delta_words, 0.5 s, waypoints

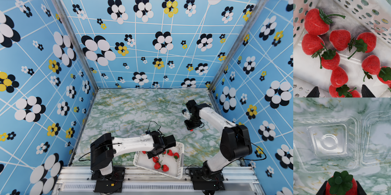R 321 814 383, 6 100 -2, 93 -5 36, 34. L 50 806 219, -1 99 12, 92 -4 39, 57. Camera 900, 0 77 64, 100 0 0

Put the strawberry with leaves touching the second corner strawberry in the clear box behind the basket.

R left 8 up 2 away 10 tipaway 1 ccw 3 tipleft 3 close 6 L left 7 up 2 near 6 tipnear 2 ccw 2 tipleft 2 close 1
